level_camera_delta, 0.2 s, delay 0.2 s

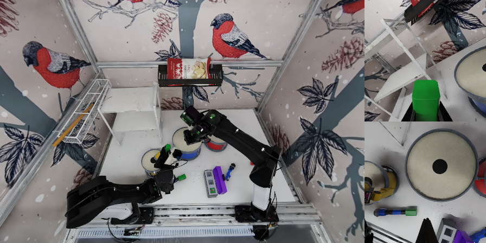R 40 631 419, -22 93 30, 92 10 38, 0. L -87 663 378, -11 1 99, 82 57 8, 24. Camera 879, 0 76 65, 100 0 0

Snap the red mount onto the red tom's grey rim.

R526458490516495499500 L509502501500507497476
